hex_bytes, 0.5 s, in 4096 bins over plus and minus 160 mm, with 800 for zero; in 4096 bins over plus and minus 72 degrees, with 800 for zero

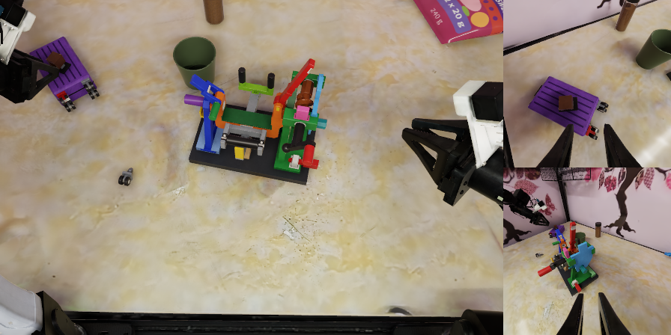R 214 480 263, -66 29 69, 73 5 68, 19. L -374 596 458, 40 68 62, 85 -3 -52, 36. Camera 712, -1 91 41, 100 1 0

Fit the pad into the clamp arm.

7C292B6A68BD7C8789CAB7A57388AB8307DD7D78CD
